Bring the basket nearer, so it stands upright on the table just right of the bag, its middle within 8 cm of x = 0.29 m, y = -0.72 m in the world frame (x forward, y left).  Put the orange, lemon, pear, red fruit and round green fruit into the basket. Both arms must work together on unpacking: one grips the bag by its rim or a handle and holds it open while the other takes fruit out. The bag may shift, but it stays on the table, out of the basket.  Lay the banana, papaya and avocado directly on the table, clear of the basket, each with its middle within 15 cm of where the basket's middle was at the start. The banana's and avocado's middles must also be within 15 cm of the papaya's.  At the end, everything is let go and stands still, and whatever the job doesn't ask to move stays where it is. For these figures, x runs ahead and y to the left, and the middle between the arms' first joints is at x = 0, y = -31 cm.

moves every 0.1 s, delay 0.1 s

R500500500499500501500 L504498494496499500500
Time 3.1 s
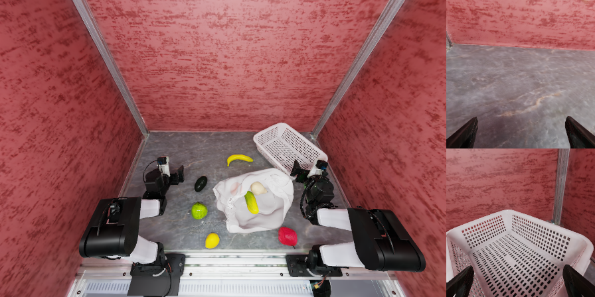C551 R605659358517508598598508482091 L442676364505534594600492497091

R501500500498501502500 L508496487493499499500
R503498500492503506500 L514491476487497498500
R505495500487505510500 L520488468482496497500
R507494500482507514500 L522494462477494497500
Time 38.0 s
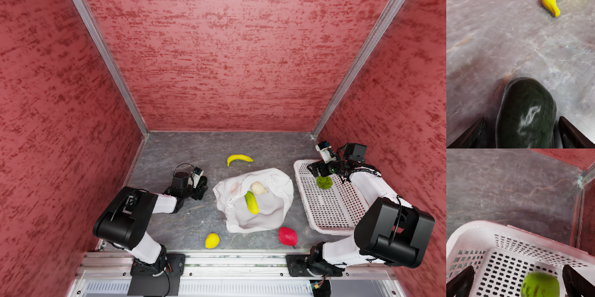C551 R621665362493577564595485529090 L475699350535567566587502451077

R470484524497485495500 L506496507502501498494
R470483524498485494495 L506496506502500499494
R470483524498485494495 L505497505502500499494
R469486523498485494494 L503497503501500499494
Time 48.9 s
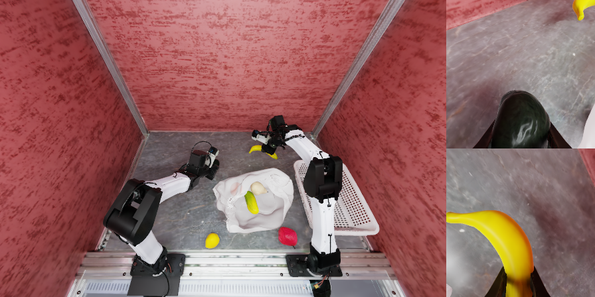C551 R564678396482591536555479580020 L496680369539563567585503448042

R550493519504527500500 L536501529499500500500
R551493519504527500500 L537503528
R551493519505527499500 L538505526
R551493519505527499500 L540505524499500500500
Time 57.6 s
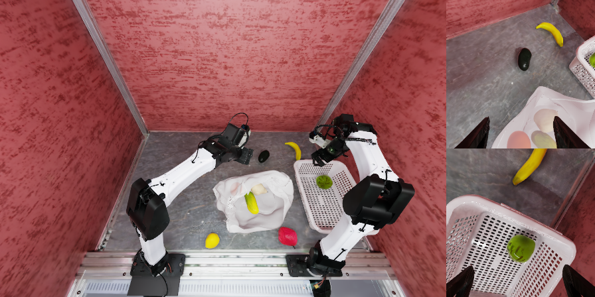C551 R623655360515597521586477546090 L528645360546571553583486446065

R485492447494488500500 L476499458486496503500
R484493447494488500500 L478501456486496503500
R483495445494488500500 L480502454486496503500
R482495445493489500500 L481502453486496504500
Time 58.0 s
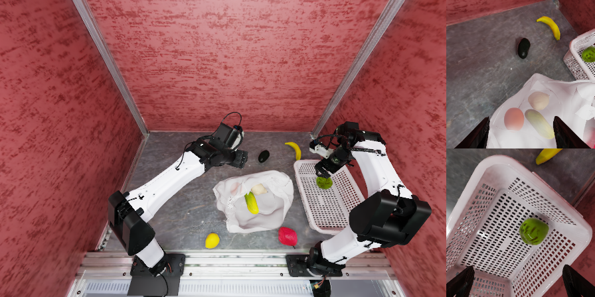C551 R619654346514598517580479556090 L521638349545574549585481451065

R482494445493489500500 L480502454487496504500
R480494446493489500500 L480502455487495505500
R480495444492489499500 L479503455487495505500
R478494445494489498500 L479504455487495506500
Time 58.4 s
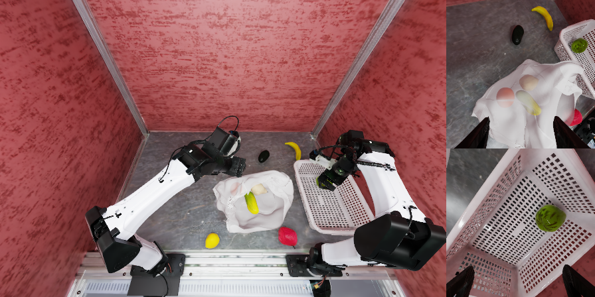C551 R616653333513598514574481564090 L518633335546577544585476454065

R476494445497488497500 L478504456487494506500
R474496446501488496500 L479508455487494506500
R474497447503489495500 L480510455487493506500
R472500451505489495500 L482515454487493506500
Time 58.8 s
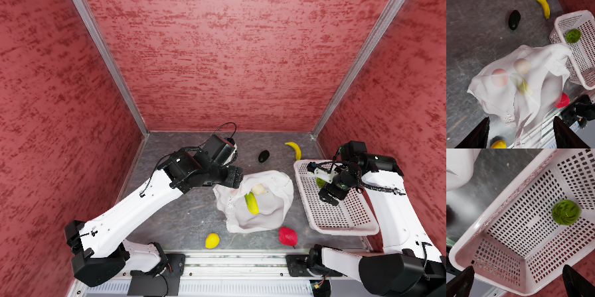C551 R608650319514598517566478572090 L514629321545580539586472458065

R471503455506490495500 L484519454487493507500
R470508458506492497500 L485524456488492507500
R470512461506494499500 L487527457488492507500
R470517466503495502500 L488533462490492507500
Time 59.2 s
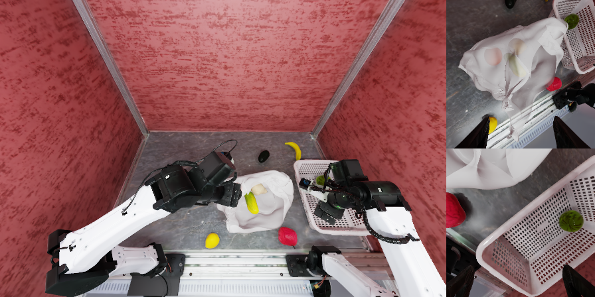C551 R596650307513595529553469579090 L511630305545583532587468462065

R471520469500496503500 L491537467491492507500
R473522474495497504500 L494543477494492507500
R474525478491498503500 L498546486496493505500
R476526481485499500500 L500533496499494503500
